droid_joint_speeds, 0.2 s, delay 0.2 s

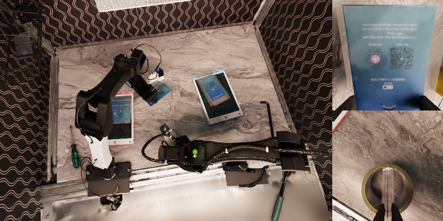R joints 85 87 58 -42 20 46, 88 12 99, 37 26 -89, 58 -81 0, 10. L joints -22 118 92 -69 27 31, 317 97 80, -24 -38 -89, -73 -53 43, 75. Camera -25 36 918, 31 -1 -95, -7 -100 -2

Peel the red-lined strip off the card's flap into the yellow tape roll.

[0.00, 0.02, 0.00, 0.01, 0.00, 0.00, 0.96, 0.00, 0.00, 0.00, 0.00, 0.00, 0.00, 0.33]
